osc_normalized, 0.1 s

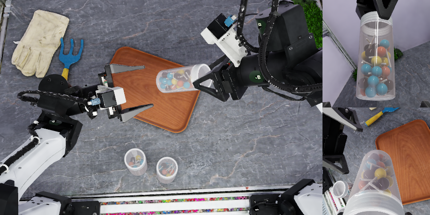R 257 -58 306, 22 72 -65, 74 -56 -37, 56. L 264 71 254, 18 -98 4, -85 -18 -49, 83. Camera -17 46 864, 35 -2 -94, -4 -100 1

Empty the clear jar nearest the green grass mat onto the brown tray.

[0.000, 0.000, -0.003, 0.000, 0.000, 0.000, 0.67, 0.000, 0.000, 0.000, 0.000, 0.000, 0.000, -0.74]
